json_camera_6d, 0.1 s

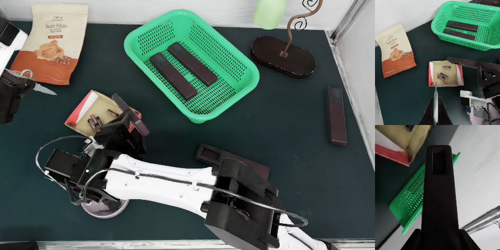R -128 -6 658, 22 -70 68, -42 -70 -58, 47. L -286 -72 502, 25 -26 93, 87 49 -10, 4. Camera 728, 5 -47 -88
{"right": {"position": [-0.128, -0.006, 0.658], "rotation": [-0.883, 0.156, 0.443, -0.415, -0.699, -0.582], "gripper": 0.047}, "left": {"position": [-0.286, -0.072, 0.502], "rotation": [0.431, -0.833, -0.347, 0.867, 0.489, -0.097], "gripper": 0.004}}

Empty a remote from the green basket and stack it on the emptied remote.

{"right": {"position": [-0.099, 0.000, 0.624], "rotation": [-0.965, 0.100, 0.241, -0.220, -0.807, -0.548], "gripper": 0.000}, "left": {"position": [-0.286, -0.072, 0.501], "rotation": [0.431, -0.833, -0.347, 0.867, 0.488, -0.095], "gripper": 0.000}}
